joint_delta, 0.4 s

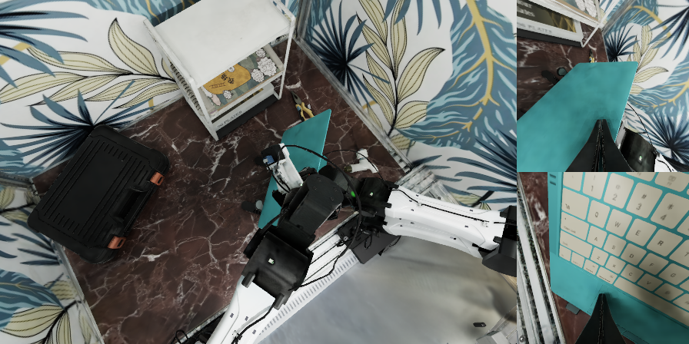R joints 28 53 23 -34 -22 -34, 150 -151 64, 17 53 -83, 92 -38 -5, 0. L joints -68 101 104 -41 -9 -61, 220 -147 311, 43 -66 -61, -21 -73 65, 0. Camera 177 24 814, 20 -16 -97, -56 -83 2

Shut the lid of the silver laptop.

L490517513483481482500
